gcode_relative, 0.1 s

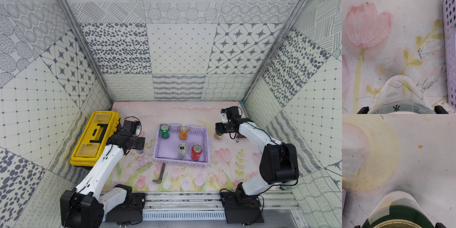R 387 -271 112, 46 3 -89, 7 -100 0, 66. L 271 256 152, 46 -5 -89, -14 -99 -1, 57. Camera -111 67 888, 63 -1 -78, -1 -100 0

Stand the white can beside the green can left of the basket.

T1 G91 G1 X-1.7 Y0.0 Z-3.6 A-0.2 B0.5 C0.0 S24.8
T2 G91 G1 X-1.2 Y0.1 Z-7.8 A0.1 B0.5 C0.0 S15.9
